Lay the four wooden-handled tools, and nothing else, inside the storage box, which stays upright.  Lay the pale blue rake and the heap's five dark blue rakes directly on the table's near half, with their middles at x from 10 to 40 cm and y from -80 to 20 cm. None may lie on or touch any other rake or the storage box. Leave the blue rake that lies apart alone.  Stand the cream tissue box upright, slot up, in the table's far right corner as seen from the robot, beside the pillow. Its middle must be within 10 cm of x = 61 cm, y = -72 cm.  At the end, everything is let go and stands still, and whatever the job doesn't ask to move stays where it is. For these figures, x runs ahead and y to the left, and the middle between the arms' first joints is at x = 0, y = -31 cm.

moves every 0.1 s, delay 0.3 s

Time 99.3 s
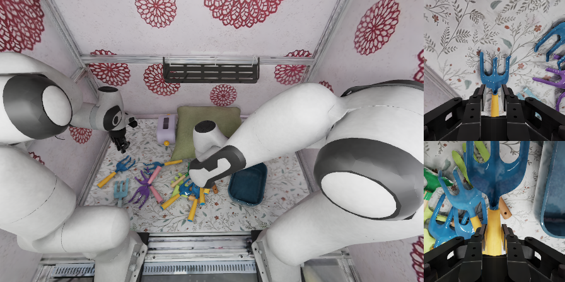C550 R501688347505600495596494473021e557545288 L388686386483598486582506443023e411549305

R543490499498499502490
R544490499498499502490
R546491499498498502490
R551491499498498502490
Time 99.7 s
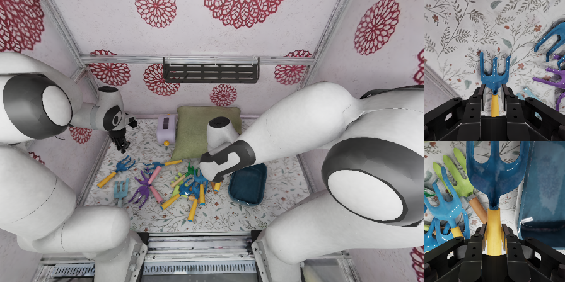C550 R512687350505600493596494474021e561545286 L388686386483598486582506443023e411549305

R542491497
R544491497499498501490
R546491496499497501490
R551491497498497501490
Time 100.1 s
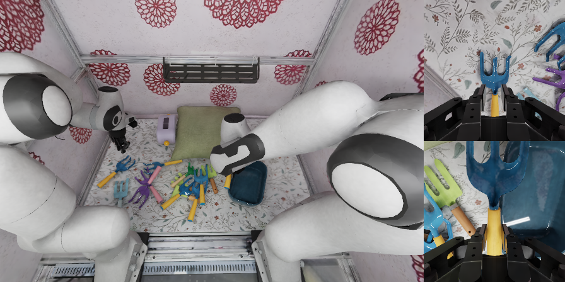C550 R524687353503599490596494474021e564545284 L388686386483598486582506443023e411549305

R542491495499497502490
R543491494499498502490
R544491493499497502490
R548492492499497502490
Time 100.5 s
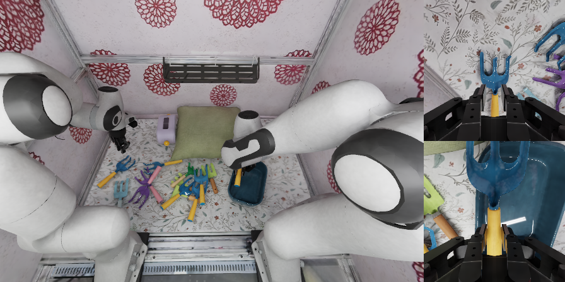C550 R536687356503599489597494475021e566545283 L388686386483598486582506443023e411549305

R538492491499497502490
R539492490499497503490
R540492489499497503490
R546492488499497503490
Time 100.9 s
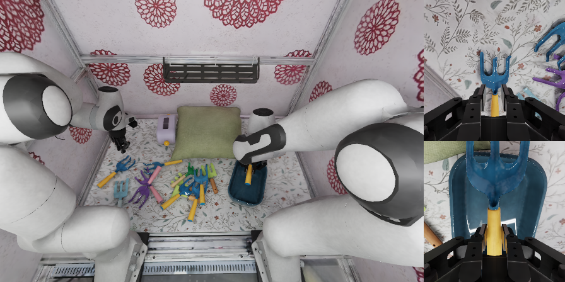C550 R548687358502599487597495476021e568545282 L388686386483598486582506443023e411549305

R536492488499497503490
R536491486499497504490
R536491485499497504490
R541491484499497504490
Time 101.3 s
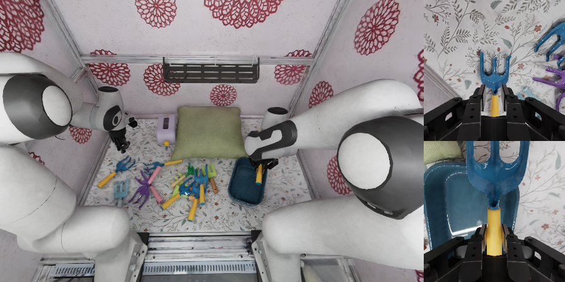C550 R561687359501599485597496476021e570545282 L388686386483598486582506443023e411549305

R532491486500497504490
R533491485500497505490
R534491484500497505490
R539491482500497505490
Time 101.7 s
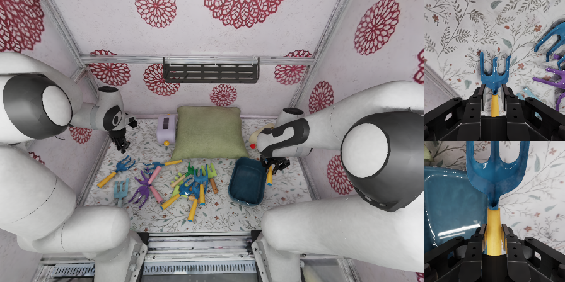C550 R573687357499599484597497477021e572545281 L388686386483598486582506443023e411549305

R530491485500498505490
R530494485500497505490
R531498485500497505490
R536502484499496506490
